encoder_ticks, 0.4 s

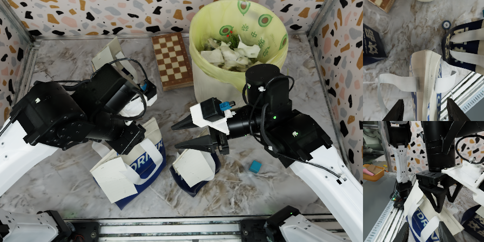R joints 28 66 64 -28 -67 -31, 170 -36 357, -14 97 -19, 99 16 7, 36. L joints -49 87 101 -83 -2 -5, 213 74 287, 27 -25 -93, -69 -73 0, 51. Camera -21 -40 843, 42 0 -91, -2 -100 -1
2370,2795,2779,1735,1282,1698,36,1488,3036,3197,1104,2022,1992,51

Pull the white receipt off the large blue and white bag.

2370,2795,2779,1735,1282,1698,35,1488,3013,3092,1200,2022,1992,0
